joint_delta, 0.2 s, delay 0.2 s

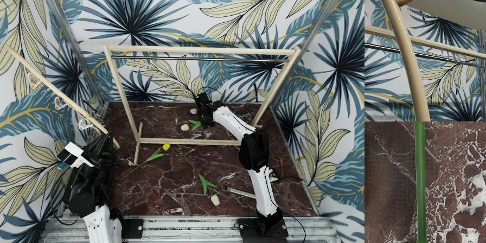R joints 28 133 121 -55 16 99, 504 -93 104, 44 -7 -89, -87 -27 -41, 15. L joints 28 30 21 66 45 -50, 194 268 436, 69 -44 58, -56 -83 4, 7. Camera -109 60 881, 62 -2 -79, -1 -100 2

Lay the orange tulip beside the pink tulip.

R455690675589580601485 L500500500500500500493
